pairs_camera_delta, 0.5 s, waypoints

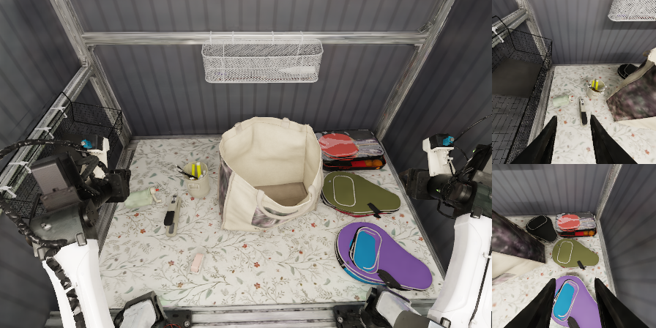R 432 33 674, -1 -19 98, 100 0 0, 55. L -314 25 640, -2 -32 95, 100 -2 1, 45. Camera 865, 0 -64 -77

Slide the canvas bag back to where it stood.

R: position x=-3 y=-2 z=+0 rotation rx=+0.4 ry=-0.9 rz=+0.0 grip=+1 | L: rotation rx=+0.0 ry=+0.0 rz=+0.0 grip=+1
